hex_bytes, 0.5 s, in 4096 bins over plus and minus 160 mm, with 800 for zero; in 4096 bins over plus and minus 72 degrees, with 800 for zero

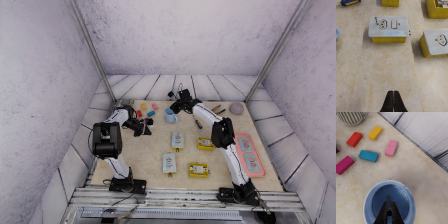R 23 763 706, -58 66 48, 65 1 76, 4. L -121 766 484, 72 70 -5, -5 -1 -100, 0. Camera 890, 0 76 65, 100 0 0

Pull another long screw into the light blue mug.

8038038057FB7F8808B788057FF7FB803800803FFF
